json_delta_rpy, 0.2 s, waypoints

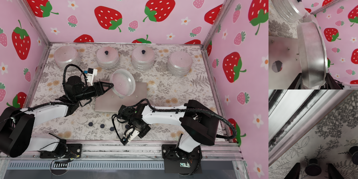R 102 -86 20, 0 0 -100, 71 71 0, 47. L 292 67 165, 45 -86 -23, -28 -39 88, 41. Camera -144 -49 891, 50 -1 -87, 0 -100 2

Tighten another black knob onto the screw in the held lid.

{"right": {"position": {"x": -0.2, "y": 0.1, "z": 0.0}, "rotation": {"roll": 0.0, "pitch": 0.0, "yaw": 0.1}, "grip": 0.49}, "left": {"position": {"x": 0.0, "y": 0.0, "z": 0.1}, "rotation": {"roll": 0.0, "pitch": -0.1, "yaw": -0.1}, "grip": 0.32}}
